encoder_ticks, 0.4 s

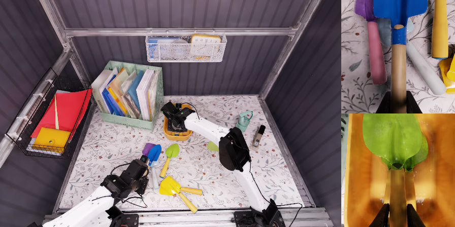R joints 42 137 122 -53 19 43, 448 23 74, 47 0 -88, -7 -100 -3, 23. L joints -38 48 23 -38 -9 -13, 168 199 52, 42 -17 -89, -39 -92 -1, 18. Camera -111 66 883, 63 -1 -78, -2 -100 -1
2524,3612,3433,1449,2264,2533,23,1611,2592,2305,1616,1950,1902,18

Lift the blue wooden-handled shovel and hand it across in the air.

2524,3632,3425,1456,2286,2532,35,1604,2571,2422,1498,1948,1896,0
